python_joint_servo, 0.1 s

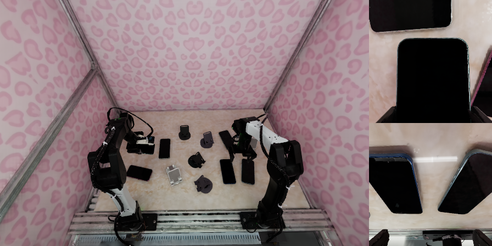R joints 11 109 86 -85 -4 12, 272 -242 91, -33 1 -94, -3 -100 0, 90. L joints 8 104 86 -67 13 101, 359 320 113, 11 -20 -97, -99 4 -12, 72. Camera -113 57 885, 64 1 -77, -1 -100 -2
right.servo_j([0.185, 1.906, 1.500, -1.491, -0.068, 0.205])
right.gripper.move(0.090)
left.servo_j([0.144, 1.817, 1.498, -1.161, 0.226, 1.763])
left.gripper.move(0.072)

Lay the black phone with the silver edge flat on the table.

right.gripper.move(0.091)
left.servo_j([0.277, 2.059, 1.618, -1.088, 0.452, 1.672])
left.gripper.move(0.060)
